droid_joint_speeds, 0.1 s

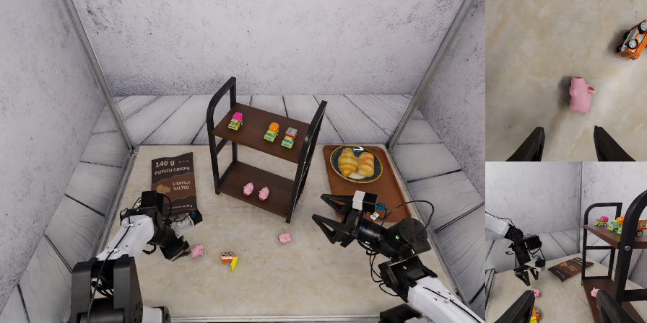R joints 18 46 21 37 -43 10, 230 -112 304, 48 86 15, 87 -49 -2, 61. L joints 6 80 45 -47 22 59, 249 270 65, 17 -35 -92, -82 -56 6, 47. Camera -147 86 893, 67 0 -74, -1 -100 0

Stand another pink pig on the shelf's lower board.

[0.00, 0.00, 0.00, 0.00, 0.00, 0.00, 0.29, 0.01, 0.00, 0.00, 0.00, 0.02, 0.02, 0.45]
